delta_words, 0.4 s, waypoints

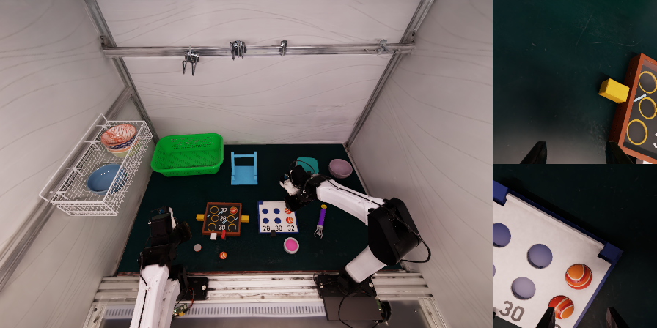R 194 783 432, -13 96 24, 87 0 49, 42. L -269 784 322, -2 76 65, 91 -25 33, 45. Camera 874, -1 76 65, 100 1 0

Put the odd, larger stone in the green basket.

R down 1 tipaway 0 close 1 L left 94 down 40 near 28 tipnear 15 cw 1 tipleft 13 open 1
